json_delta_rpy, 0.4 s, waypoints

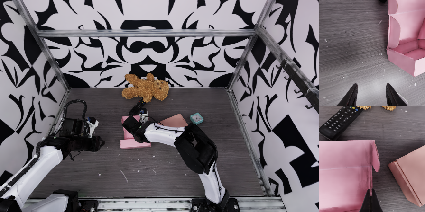R 370 -2 77, 66 -11 -74, -1 -99 13, 1. L 265 225 124, 45 -32 -84, -23 -94 24, 45. Camera -120 -52 878, 63 -2 -78, -1 -100 1

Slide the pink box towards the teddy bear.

{"right": {"position": {"x": 35.1, "y": 9.5, "z": 30.0}, "rotation": {"roll": 4.0, "pitch": -22.0, "yaw": 3.0}, "grip": 0.00}, "left": {"position": {"x": 34.9, "y": -10.5, "z": 10.0}, "rotation": {"roll": -1.3, "pitch": -11.7, "yaw": -23.9}}}
